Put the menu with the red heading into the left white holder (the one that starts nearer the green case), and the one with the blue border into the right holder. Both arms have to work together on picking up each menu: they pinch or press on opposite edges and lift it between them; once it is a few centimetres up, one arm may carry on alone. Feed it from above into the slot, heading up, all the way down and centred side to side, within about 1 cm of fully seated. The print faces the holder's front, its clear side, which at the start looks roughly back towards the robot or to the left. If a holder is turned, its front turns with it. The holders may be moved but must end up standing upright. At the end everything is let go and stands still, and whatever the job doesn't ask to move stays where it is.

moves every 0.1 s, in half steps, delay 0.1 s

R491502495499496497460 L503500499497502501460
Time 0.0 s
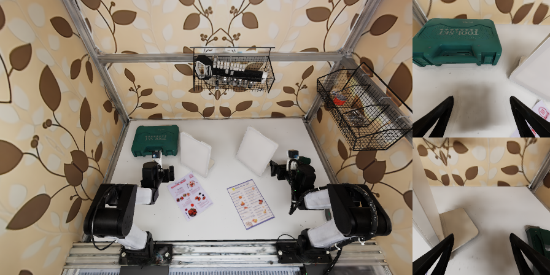C551 R584699374487533593599506512094 L442711373504558581600497498094

R484502492499490496460 L505500498497506501460
R463504480497478490460 L511500493492512504460
R441504470495464485472 L516498491491518507470
R421504460494454481481 L521494490488524510479
R414506456495448479494 L523486496488528510494
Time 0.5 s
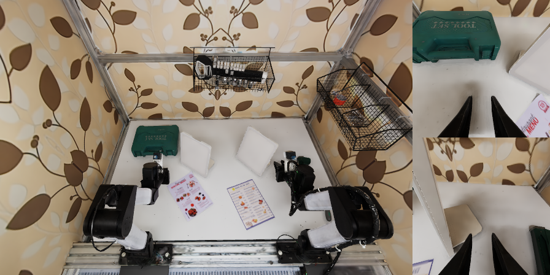C551 R580700372480536591598503520030 L443713371506562578600498494029

R412514451491446478500 L527482497488530510500
R412520449489444477500 L527484495488532510500
R411518446489444477500 L526490488485532512500
R410516448491444478500 L526492486485532512500
R411508453493444478500 L528492489485532512500
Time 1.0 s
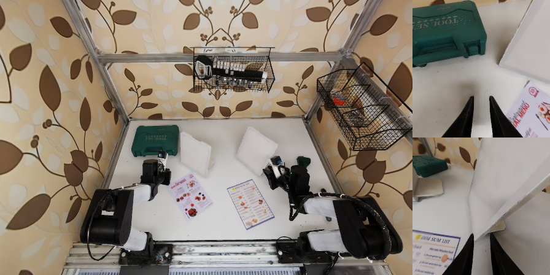C551 R563703362456546577585492553027 L447713369514571569597503477027

R413502458495444479500 L528490489486532510500
R415500458495444479500 L528488489486532510500
R416500457495444479500 L530488488486534510500
R417502453495444479500 L531488486486534510500
R418506451493444478500 L533488484486534510500
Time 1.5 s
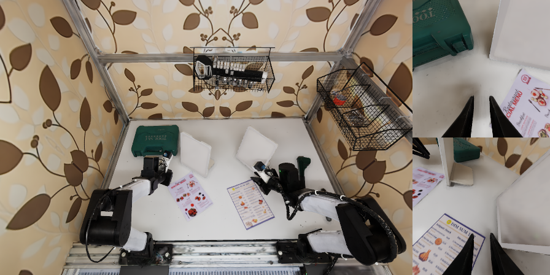C551 R549704356441555560564486576027 L450713367520578560593505463027

R419510449491446478500 L532490482484534509500
R419516447489446477500 L532492482484534509500
R422516446489446479500 L530494481482534508500
R424516447489446479500 L531498479481534510500
R424514447489446479500 L530502477479534510500
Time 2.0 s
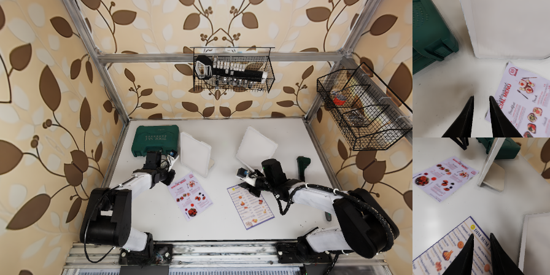C551 R531706347434567534530483594027 L455711365525584548583507445027

R424512445489446479500 L530502477478532509500
R427512444489446479500 L528502476478532509500
R429514442487446478500 L528500476479532510500
R430514440487446478500 L529502474479532510500
R431514439485446477500 L529502472478532509500
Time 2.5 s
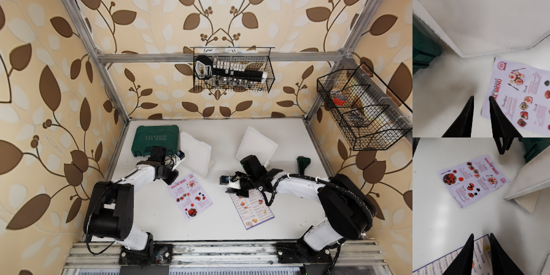C551 R517707341436576512500484599027 L458711363526590536573506432027

R434514436485446477500 L526502475478532507500
R437514434485446477500 L524502475478532507500
R441516434483446477500 L518514479481526506500
R449514437483450477500 L515524482483522505500
R465512445483460481500 L511526487489516502500
